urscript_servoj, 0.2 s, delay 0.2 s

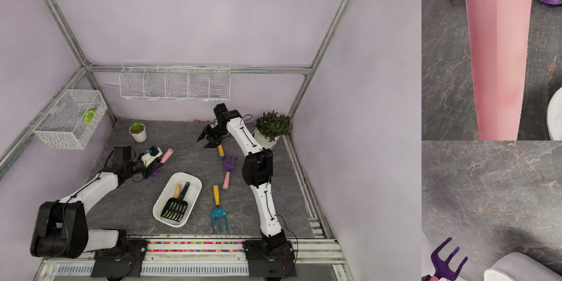R joints 21 138 137 -72 -38 44, 450 -17 161, -1 66 -75, -30 -72 -63, 51. L joints -3 77 41 -7 39 41, 337 181 147, 52 -66 -54, -83 -54 -13, 18. Camera -120 -46 889, 63 -2 -78, 0 -100 2
servoj([0.3719, 2.4026, 2.3841, -1.2571, -0.6634, 0.7608]) # right
rq_move(113) # right
servoj([-0.0453, 1.3413, 0.7187, -0.1307, 0.6772, 0.7094]) # left
rq_move(204) # left

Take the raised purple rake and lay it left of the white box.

servoj([0.3493, 2.4909, 2.3487, -1.1126, -0.0176, 0.2369]) # right
rq_move(98) # right
servoj([-0.1099, 1.3914, 0.8057, -0.6568, 0.1774, 0.1520]) # left
rq_move(255) # left
